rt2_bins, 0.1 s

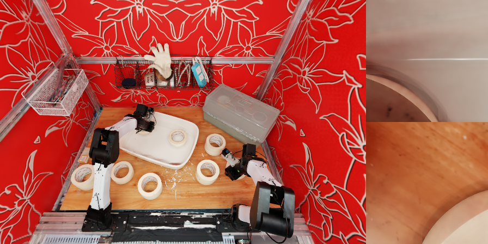R 241 -308 29, 30 22 -93, 57 -82 -1, 49. L 543 165 28, 47 -17 -86, -33 -94 1, 33. Camera -133 -54 880, 65 0 -76, 0 -100 0

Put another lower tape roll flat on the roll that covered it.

0 125 128 131 129 131 126 109 126 128 127 128 130 128 224
